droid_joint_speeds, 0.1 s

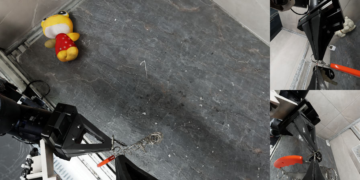R joints 63 51 58 -21 -12 -43, 113 -5 361, 24 94 -23, 78 -4 62, 1. L joints -77 34 36 3 -17 72, 113 43 356, 50 -86 5, -27 -22 -94, 2. Camera 145 -2 750, 19 18 -97, 70 -71 0

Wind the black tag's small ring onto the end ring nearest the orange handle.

[-0.01, 0.00, 0.00, 0.01, 0.01, 0.00, 1.00, -0.02, 0.00, 0.00, 0.00, -0.02, 0.00, 1.00]
